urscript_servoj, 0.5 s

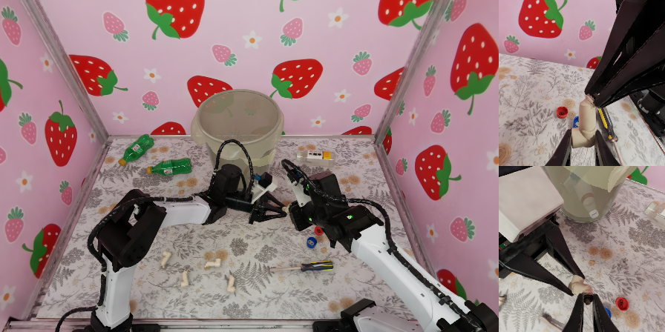R joints 25 62 51 -35 -1 -2, 282 -166 188, 62 32 -72, 47 -88 1, 12. L joints -40 119 71 26 58 5, 295 -133 148, -17 -97 -19, -96 12 23, 23. Camera -146 -43 875, 64 0 -76, -1 -100 -1
servoj([0.4443, 1.0819, 0.8904, -0.6135, -0.0234, -0.0346]) # right
rq_move(224) # right
servoj([-0.7054, 2.0805, 1.2407, 0.4613, 1.0052, 0.0849]) # left
rq_move(194) # left

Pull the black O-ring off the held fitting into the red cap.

servoj([0.4467, 1.0420, 0.9139, -0.6800, -0.0205, 0.0132]) # right
rq_move(250) # right
servoj([-0.7096, 2.0804, 1.2397, 0.4646, 1.0071, 0.0829]) # left
rq_move(221) # left
